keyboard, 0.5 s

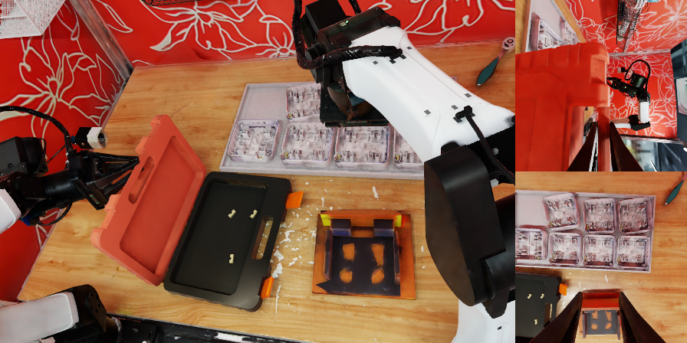R 36 520 464, 8 91 40, 98 0 -19, 49. L -350 489 416, 94 13 30, 15 -99 -3, 17. Camera 705, -21 79 58, 97 26 0

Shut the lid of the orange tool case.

L> d44 f8 s20 i3 e1 j7 x1
